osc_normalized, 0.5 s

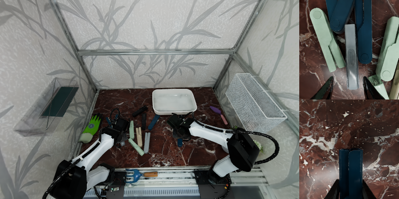R 246 -143 66, 30 -11 -95, -14 -99 6, 30. L 225 267 72, 37 17 -92, 39 -92 -1, 47. Camera -121 61 882, 64 0 -77, -1 -100 -1

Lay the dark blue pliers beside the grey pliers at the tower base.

[0.021, -0.102, -0.129, -0.001, 0.003, 0.073, 0.44, 0.000, 0.000, 0.000, 0.000, 0.000, 0.000, 0.01]
